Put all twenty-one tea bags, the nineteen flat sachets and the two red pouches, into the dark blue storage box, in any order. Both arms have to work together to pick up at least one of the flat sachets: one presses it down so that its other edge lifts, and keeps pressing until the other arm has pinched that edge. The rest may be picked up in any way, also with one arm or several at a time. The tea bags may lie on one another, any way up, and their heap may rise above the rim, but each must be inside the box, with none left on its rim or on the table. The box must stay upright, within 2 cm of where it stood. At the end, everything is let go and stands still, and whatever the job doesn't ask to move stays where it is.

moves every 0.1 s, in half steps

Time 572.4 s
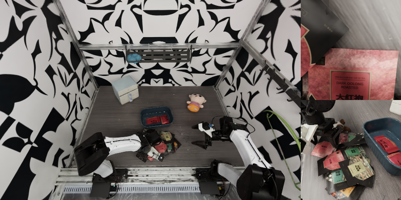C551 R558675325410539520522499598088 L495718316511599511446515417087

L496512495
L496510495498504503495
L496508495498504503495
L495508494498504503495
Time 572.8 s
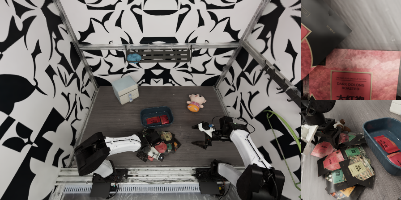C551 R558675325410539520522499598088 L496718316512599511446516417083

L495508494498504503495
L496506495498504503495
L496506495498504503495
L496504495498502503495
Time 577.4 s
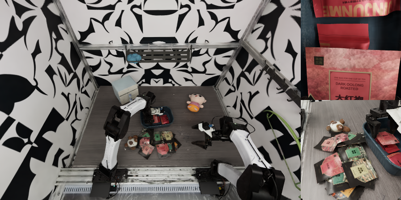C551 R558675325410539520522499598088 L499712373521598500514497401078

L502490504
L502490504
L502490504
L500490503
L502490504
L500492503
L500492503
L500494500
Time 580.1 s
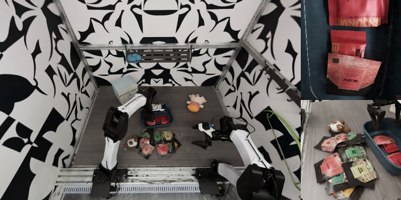C551 R558675325410539520522499598088 L502699372522598503521498402087

L544454426487420511500
L549476422486400512500
L549486422488388513500
L548488421491380513500
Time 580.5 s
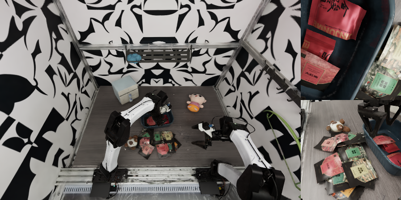C551 R558675325410539520522499598088 L513694359515599504558494418087

L548484424495376511500
L550478425499374509500
L551474431504374508500
L547476435507376508500
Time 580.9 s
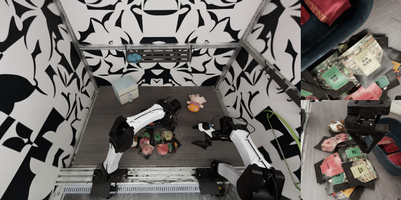C551 R558675325410539520522499598088 L522691346509599507588495453087

L542486436506380509500
L528504451503396512500
L516520465502414514500
L496528485501440516500
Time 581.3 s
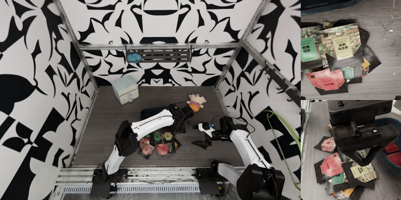C551 R558675325410539520522499598088 L531686335506599511600494499087

L487526498502462514500
L485522507503478512500
L490520507503488512500
L490520507503492512500
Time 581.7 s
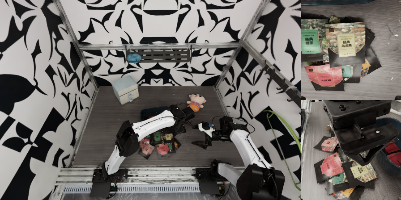C551 R558675325410539520522499598088 L531686334503599511599496513087

L491520509503496512500
L492522504502498511500
L493514502501500508500
L497506500
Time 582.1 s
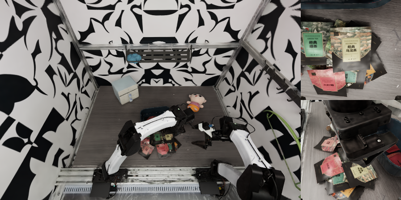C551 R558675325410539520522499598088 L530689335497599513599501516087

hold
hold
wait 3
L500536510504498505500
L502572521507496510500
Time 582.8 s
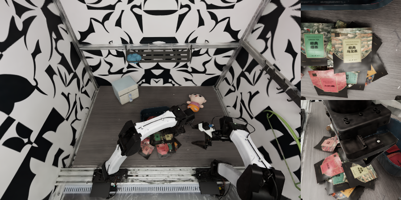C551 R558675325410539520522499598088 L529690335496599514599502516087

L502600528509494514500
L500616530510492517500
L503588522507496510500
L506556512508498503500
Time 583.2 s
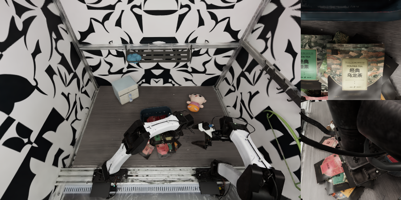C551 R558675325410539520522499598088 L529705338487598516598510518087

L506530505
L504524498
L502518497
L498514499
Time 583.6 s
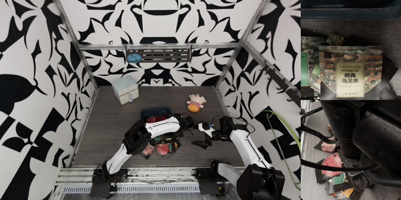C551 R558675325410539520522499598088 L530708338488598518598509517087

L497508500
L494508501
L493508500
L493508500
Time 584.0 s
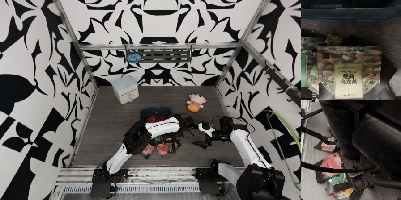C551 R558675325410539520522499598088 L530709338488598518598509518087

L496506499
hold
hold
hold
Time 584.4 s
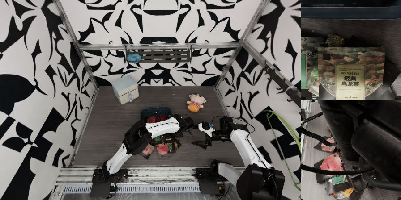C551 R558675325410539520522499598088 L530710338487598518598509518087

hold
L500496500
L500496500
L500496500
L500496500
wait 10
L498500503
L498504506
L499510504
L498516503
L498520503
L498524503
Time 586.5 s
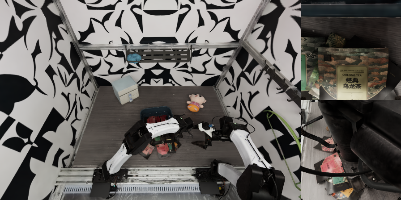C551 R558675325410539520522499598088 L529711338487597518598510518087

L502522504
L502522504
L502522504
L500524503
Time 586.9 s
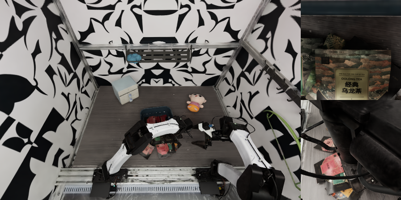C551 R558675325410539520522499598088 L529713338487597518598510518087

L500524503
L500524503
L498526503
L496526502
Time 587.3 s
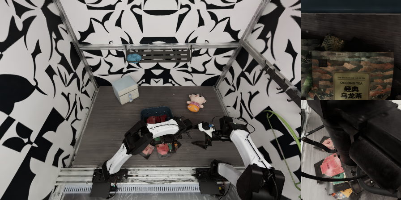C551 R558675325410539520522499598088 L529715338487597518598509518087

L493528500
L494524498
L494522498
L494522498
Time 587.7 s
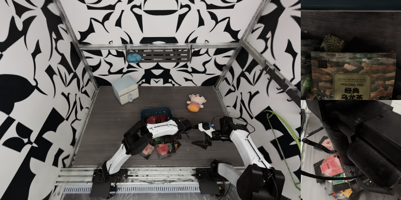C551 R558675325410539520522499598088 L529716338489598519598508518087

L493522500498502503495
L494522501498502503495
L493522500498502503495
L494522498496502502495
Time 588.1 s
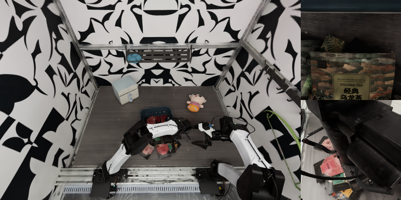C551 R558675325410539520522499598088 L529716338489597520598508518081

L495520496496502502495
L496520495496502502495
L496520495496502502495
L498520496496502502495
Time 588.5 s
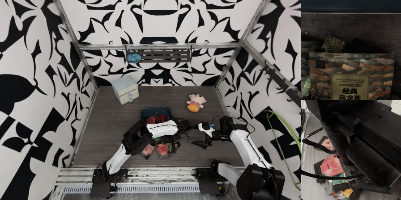C551 R558675325410539520522499598088 L528716338489597520598508518077

L498520496496502502495
L496520495496502502509
L496520495
L496518495
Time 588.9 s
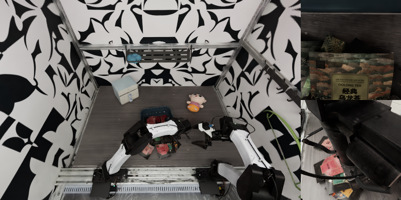C551 R558675325410539520522499598088 L528716338489597520598507518076

L496520495
L496518495
L496518495
L496520495
L496518495
L496520495
L500488493
L503458492
L506422495
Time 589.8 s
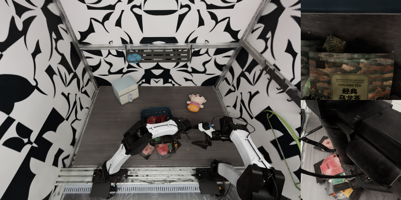C551 R558675325410539520522499598088 L528714338488597520598508518077

L510390497
L502370521498502499500
L486362539498502499500
L468394585500504497500
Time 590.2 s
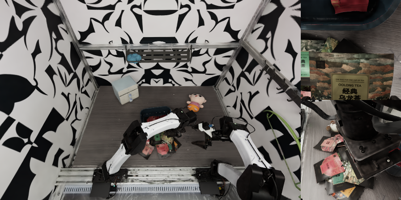C551 R558675325410539520522499598088 L533693343495597523598501518077

L451430632500506497500
L442486658502508497500
L453522663505512494500
L477568617498514496500
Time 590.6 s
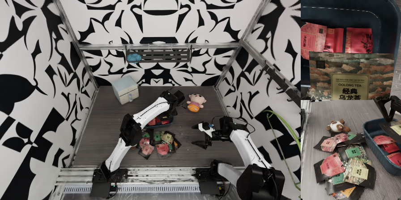C551 R558675325410539520522499598088 L521687368497596526598498521077

L504594582495516496500
L523608544495514496500
L527616517495514496500
L523598509499510494500
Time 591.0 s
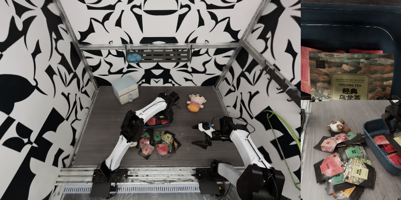C551 R558675325410539520522499598088 L519702374495597523598501518077

L525574513501508491500
L528538516505506489500
L528518516504504491500
L522510511503504492500
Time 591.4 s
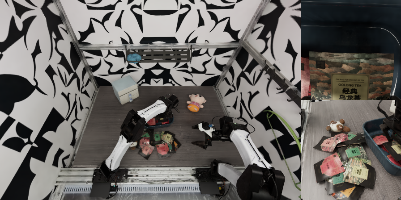C551 R558675325410539520522499598088 L521708375497597524599499517077

L517508507499504494500
L516510505499504494500
L515510503498504496500
L512510504
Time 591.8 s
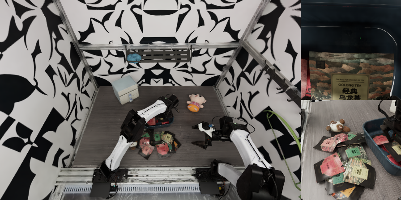C551 R558675325410539520522499598088 L521709375498597524599498516077

L510508503
L508502503
L505496504
L503494502
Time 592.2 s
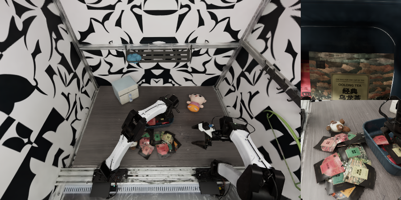C551 R558675325410539520522499598088 L522710375499597523599497515077

L502496501
hold
hold
hold
hold
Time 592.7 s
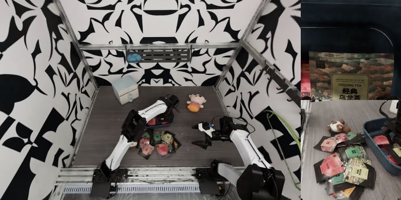C551 R558675325410539520522499598088 L523710375500597524599497515077

L500500500500500500514
L500500500500500500511
L499500502500500500507
hold
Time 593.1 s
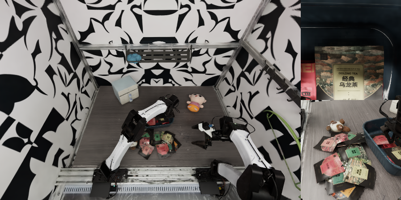C551 R558675325410539520522499598088 L523710375500597524599497515087

hold
hold
L500466500
L500434500
L497412450497498500500
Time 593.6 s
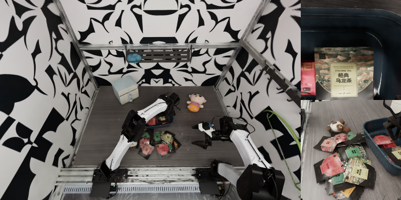C551 R558675325410539520522499598088 L524705377501597525599495515087

L487414396492498504500
L478440330487496508500
L482440301486494505500
L483444297490490500500
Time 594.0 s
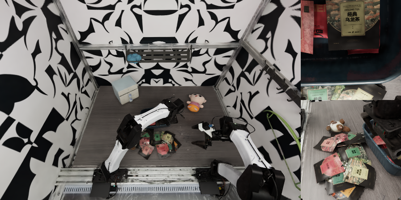C551 R558675325410539520522499598088 L524696353499598520599499512087

L484452305491484499500
L477464315490482500500
L476470319489480502500
L472476351490480503500
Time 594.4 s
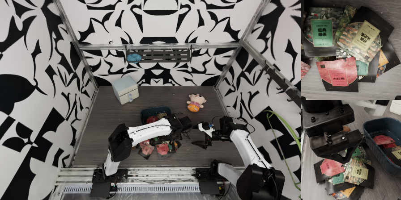C551 R558675325410539520522499598088 L525690323499599516599499512087

L471478380490480503500
L468486432493482502500
L468490466495484504500
L468492489498486503500
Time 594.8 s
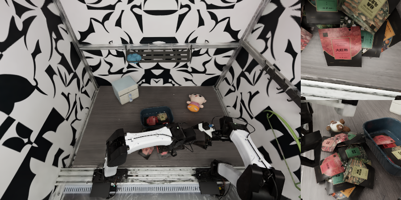C551 R558675325410539520522499598088 L525689312499599514599499516087

L471492492499490504500
L473492493499492504500
L473492493499494504500
L476492495499494502500
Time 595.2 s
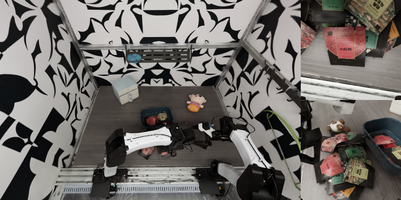C551 R558675325410539520522499598088 L523689311497599513598500519087

L485492497
L492496497
hold
hold
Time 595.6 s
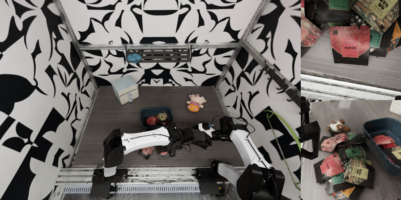C551 R558675325410539520522499598088 L521688311497599513598500520087

hold
hold
R491510486513502489460 L499506504496520499460
R483520473528504478460 L496510505492538497460
R469540448551506458470 L495514511487566491460
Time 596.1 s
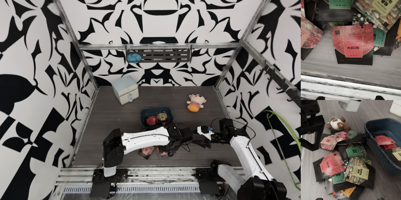C551 R555676321412542523520488597048 L519690311496599510599502512044

R464552441564510446492 L497510518485588484460
R467560451569518436500 L503510520485606477460
R488538496551530458500 L514504515491586479480
R497536528544548460500 L516508512492592474500
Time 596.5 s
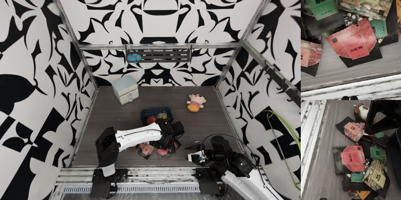C551 R547684302419554523496456590042 L516692314504600502598497479000

R506520549546558471500 L521502505495568479500
R491522526564552463500 L513506512496580472500
R478524506585550455500 L511506515496594468500
R473524503597548445500 L507510518499610460500
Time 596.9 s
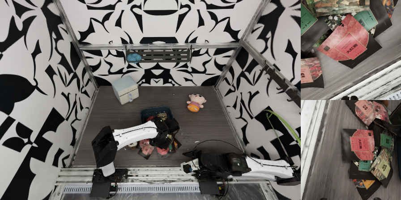C551 R545696297439570537483443580042 L514694315512599492581486442000

R467510498612542445500 L510510520501620454500
R455490507603534471500 L514510518506624448500
R442482515578526505500 L517508517510626443500
R448496541540522534500 L518508516514626436500
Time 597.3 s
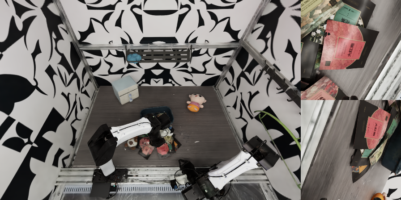C551 R542705295468562571464422551042 L512698318523595480537473411000

R447516543520512534500 L518504516518624431500
R449534547512506528500 L521502513523622428500
R454544546511500518500 L522498511525620424500
R456522527511494518500 L524498508529614422500
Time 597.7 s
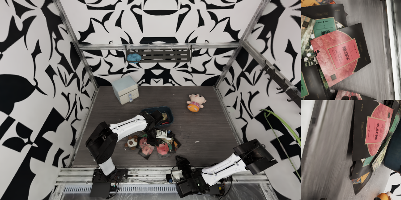C551 R539713302469558575472419551042 L511700320536588470479477405000

R461500513510494517500 L522500507529608422500
R465482504510494517500 L517522507521580441500
R476480505511498513500 L515542511513552458500
R486482509512500511500 L515562506507530473500
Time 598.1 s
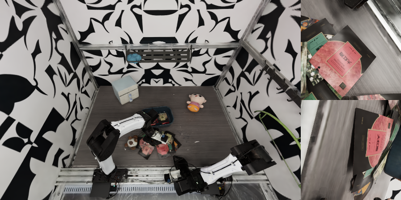C551 R536714302465557574473418551042 L510704321544582464445493417000

R490482510511502508500 L516570505503518480500
R493486510510502507500 L521554505503512482500
R497490508508502503500 L523540509502508484500
R499494504 L522526511502506484500
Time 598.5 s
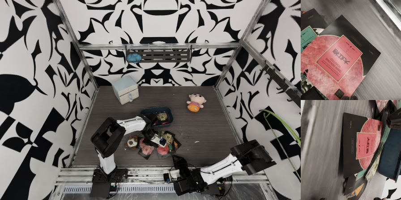C551 R534712303463553576476415548042 L510712321544582462441495419000

L520522510501506486500
L515526503499504487500
L513526502498504489500
L513526502497504490500
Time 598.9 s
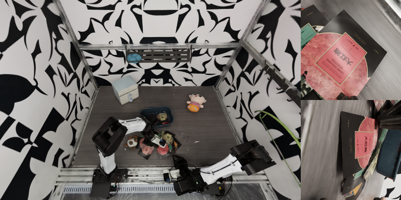C551 R534712303463552577476415546042 L511715321545581463440497420000

L515526503497504490500
L513528502497504490500
L512528501497504490500
L512524501497504490500
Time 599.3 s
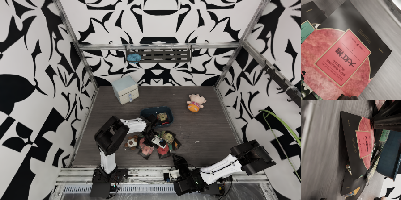C551 R535712303463552577476415546042 L511717322546580463440497420000

L509522501499504492500
L508520503499504494500
L506518502499504494500
L506518502
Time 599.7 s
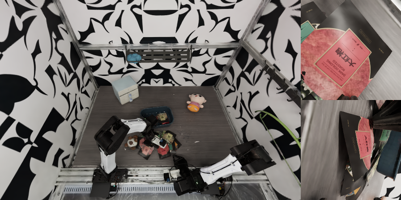C551 R535712304464552577476415546042 L512718321547580462440498420000

L506518502
L505518504
L501516506
L499516504
